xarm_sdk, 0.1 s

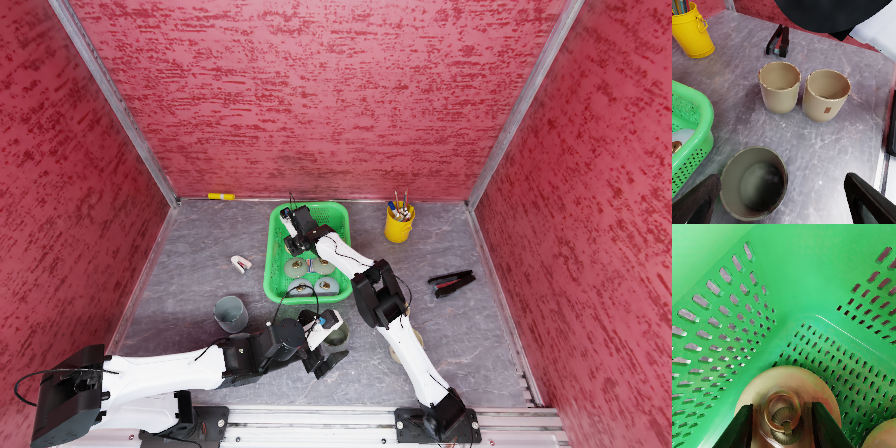R 528 87 40, 48 41 -78, 64 -77 0, 37. L 165 -51 160, 42 -75 -51, -87 -49 1, 88. Camera -96 -51 923, 62 0 -78, 1 -100 1
right.set_servo_cartesian([528.0, 86.7, 39.7, -179.7, -39.2, 39.4])
right.set_gripper_position(355)
left.set_servo_cartesian([165.1, -50.9, 159.8, 179.1, -59.0, -59.8])
left.set_gripper_position(842)

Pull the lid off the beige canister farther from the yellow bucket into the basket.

right.set_servo_cartesian([526.9, 85.6, 42.8, -179.8, -38.7, 39.5])
right.set_gripper_position(361)
left.set_servo_cartesian([164.8, -51.1, 159.5, 179.1, -59.1, -59.9])
left.set_gripper_position(850)
